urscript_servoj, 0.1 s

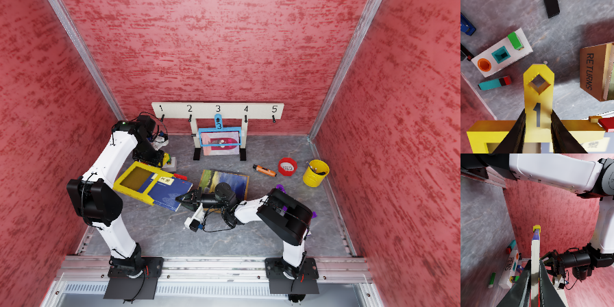R joints 54 104 44 64 -35 -83, 197 132 201, 1 100 2, 7 -2 100, 8. L joints -6 106 107 -82 3 15, 366 258 202, 13 -5 -99, -36 -93 0, 34. Camera -125 -63 881, 63 0 -77, 1 -100 0
servoj([0.9437, 1.8220, 0.7661, 1.1099, -0.6148, -1.4562]) # right
rq_move(232) # right
servoj([-0.1037, 1.8431, 1.8600, -1.4388, 0.0448, 0.2578]) # left
rq_move(164) # left

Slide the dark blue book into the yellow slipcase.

servoj([0.9687, 1.9309, 0.9114, 1.0652, -0.5830, -1.4567]) # right
rq_move(255) # right
rq_move(255) # left
